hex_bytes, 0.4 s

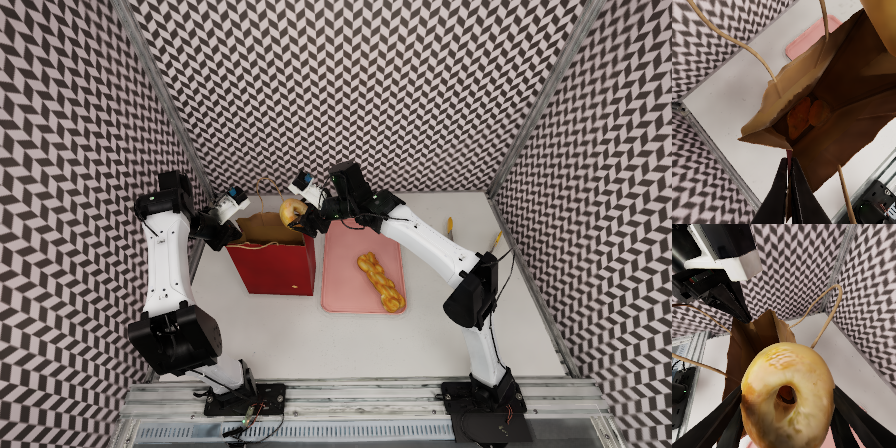R -106 579 501, -86 46 23, 27 2 96, 76. L -265 609 462, 37 83 42, 73 2 -69, 2. Camera 879, -1 78 63, 100 1 0

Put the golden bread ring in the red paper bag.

82377892E89982D7B44DF800800800800800800FE7
